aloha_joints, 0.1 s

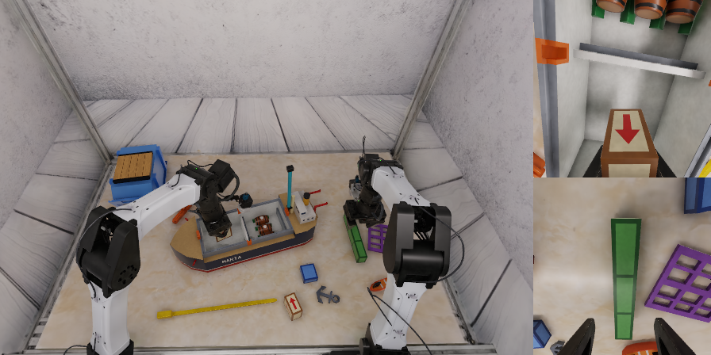R joints -4 110 86 -66 0 -8, 358 -334 82, 0 0 -100, 5 -100 0, 56. L joints -31 116 97 -66 5 33, 345 82 91, 4 -12 -99, -90 -43 1, 30. Camera -136 -49 865, 66 -1 -75, -2 -100 -1
[-0.546, 2.022, 1.691, -1.147, 0.084, 0.572, 0.32, -0.073, 1.914, 1.506, -1.160, 0.005, -0.138, 0.60]

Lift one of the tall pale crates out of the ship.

[-0.546, 1.999, 1.815, -1.283, 0.084, 0.570, 0.22, -0.073, 1.914, 1.506, -1.160, 0.005, -0.138, 0.61]
